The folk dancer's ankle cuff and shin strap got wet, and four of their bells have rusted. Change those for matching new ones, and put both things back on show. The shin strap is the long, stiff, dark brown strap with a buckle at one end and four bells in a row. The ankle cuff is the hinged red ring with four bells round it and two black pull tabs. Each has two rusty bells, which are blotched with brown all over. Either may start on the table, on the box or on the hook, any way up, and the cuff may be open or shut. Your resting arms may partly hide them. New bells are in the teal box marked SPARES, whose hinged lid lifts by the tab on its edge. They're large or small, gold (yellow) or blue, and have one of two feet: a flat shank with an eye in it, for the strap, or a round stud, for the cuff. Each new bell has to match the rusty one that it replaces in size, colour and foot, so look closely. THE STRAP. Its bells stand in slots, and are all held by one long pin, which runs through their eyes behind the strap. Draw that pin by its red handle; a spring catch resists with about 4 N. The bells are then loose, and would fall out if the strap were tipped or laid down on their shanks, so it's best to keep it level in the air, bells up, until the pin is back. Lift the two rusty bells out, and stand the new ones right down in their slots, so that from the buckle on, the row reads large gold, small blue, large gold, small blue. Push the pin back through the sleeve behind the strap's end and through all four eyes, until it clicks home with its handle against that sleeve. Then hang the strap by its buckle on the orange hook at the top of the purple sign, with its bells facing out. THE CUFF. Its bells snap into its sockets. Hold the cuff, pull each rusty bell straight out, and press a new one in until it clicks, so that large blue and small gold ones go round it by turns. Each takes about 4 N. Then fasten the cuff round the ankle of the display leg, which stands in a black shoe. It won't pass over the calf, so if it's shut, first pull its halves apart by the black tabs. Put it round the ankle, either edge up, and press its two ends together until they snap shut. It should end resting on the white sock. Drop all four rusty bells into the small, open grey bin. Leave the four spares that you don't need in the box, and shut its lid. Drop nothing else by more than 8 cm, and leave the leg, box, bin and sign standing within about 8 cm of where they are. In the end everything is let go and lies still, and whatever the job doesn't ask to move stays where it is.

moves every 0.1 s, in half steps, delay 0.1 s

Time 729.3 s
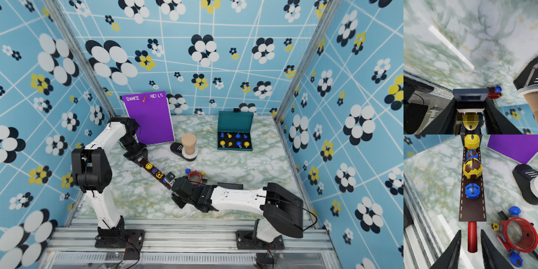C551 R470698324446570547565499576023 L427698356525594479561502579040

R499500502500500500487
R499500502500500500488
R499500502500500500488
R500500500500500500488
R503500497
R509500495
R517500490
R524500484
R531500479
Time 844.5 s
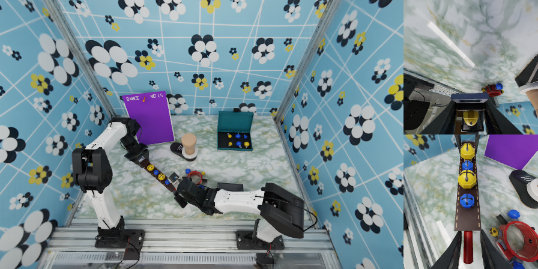C551 R471698326440561551565501576032 L429697354527593476561502579040

R576544441489488469500 L484474528523510518490
R563566466483482453500 L490456548533516521490
R542574490479474443500 L498444565540522524490
R530568496479476447500 L500454556535518520490
R522554510480476450500 L500450561537520520490
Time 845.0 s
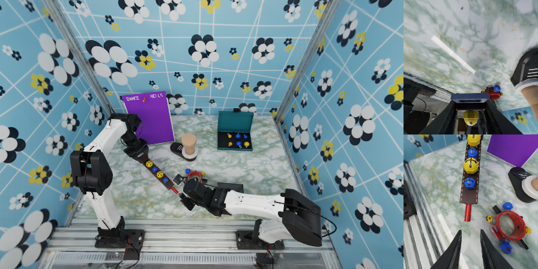C551 R478695323442568546561498580032 L428692359517598487566498575040

R522554510479476447500 L496448566540522524490
R521554502480478455500 L497454562535520520490
R526556505478476451500 L497450566539522521490
R532560501474472445500 L498446571542524525490
R529558497476476450500 L496454564537520520490
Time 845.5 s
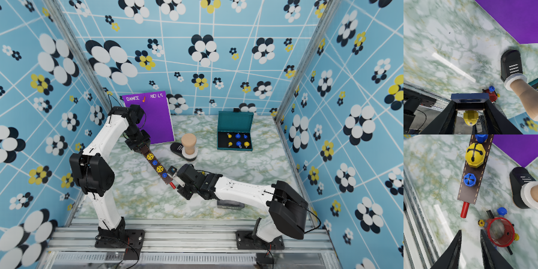C551 R476694330451578538553492584032 L429683367508600503574492566040

R531556498475476448500 L498446571541520522490
R537558494470472443500 L497442577544522523490
R534556491473476451500 L496448570541518522490
R539556495472476449500 L499442578544520523490
R546558489468474443500 L499436582548522525490
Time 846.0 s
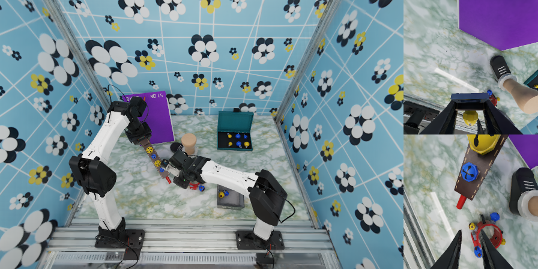C551 R474695338463588530543488590032 L430674374500598519583489555040

R536554487469478450500 L497440577543518521490
R541556491468476447500 L500432585549520523490
R549556486464474441500 L499424589552522525490
R544552484468478449500 L500436581545518522490
R549556486467478446500 L501424588551520522490
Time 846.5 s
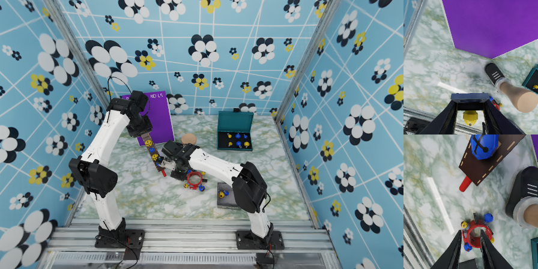C551 R471696345477595521531487594032 L430666382494593536590489542040

R557560483464476441500 L500416591555520524490
R550554485468480447500 L499426582550516521490
R548562484469482450500 L501418583550516520490
R550564476470482452500 L500414581551516518490
R541562481473484456500 L500410581553514519490
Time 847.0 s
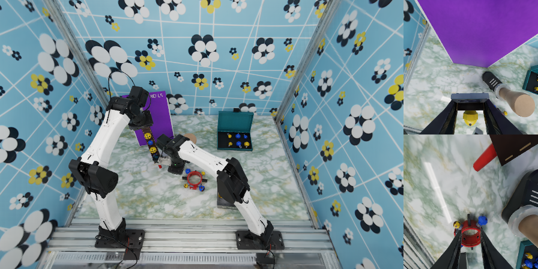C551 R470698350490599513521489597032 L430659389491586550595492530040

R543560477474486458500 L501420574547512516490
R548554469475490463500 L500422570546510514490
R553546464477492466500 L497424566545508513490
R551540463478494471500 L497426566544506510490
R546540465480494472500 L495428561542504509490
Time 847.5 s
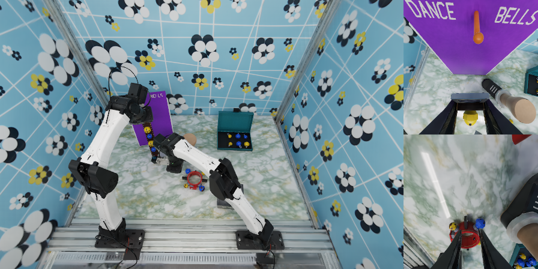C551 R469701352497599511516490598032 L431654396491579560598495521040

R545540467479494473500 L494430559542504509490
R543540466481494474500 L493430558540502509490
R539536469482496477500 L493432558540502509490
R533524475486498481500 L493436551538502508490
R527514479488498486500 L493440547534500506490
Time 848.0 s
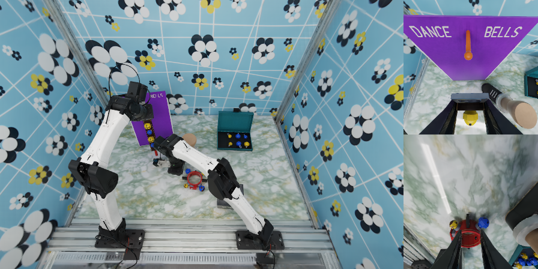C551 R472705350503600506513494599032 L431652400492575566599497515040

R520508485491500490500 L493444543533498505490
R513504490494500493500 L492442538531496505490
R507504494 L492444538531496505490
L493444536529496504490
L494448534527496503490
